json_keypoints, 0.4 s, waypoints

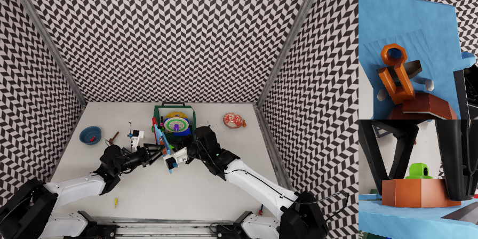R 286 -27 225, 48 76 -45, 46 21 86, 20. L 266 22 222, 40 -92 -1, -22 -10 97, 58. Camera -109 -52 870, 64 0 -77, 0 -100 0
{"right": {"points": [229.0, -118.0, 278.8, 277.2, -31.4, 208.2, 295.7, -23.0, 242.4]}, "left": {"points": [217.9, 131.8, 223.3, 256.9, 17.7, 260.5, 274.2, 25.7, 184.4]}}

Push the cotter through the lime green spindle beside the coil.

{"right": {"points": [228.3, -117.1, 279.1, 281.3, -28.8, 216.8, 290.6, -24.5, 234.0]}, "left": {"points": [194.7, 172.6, 203.2, 232.4, 53.4, 220.6, 238.6, 69.9, 144.4]}}
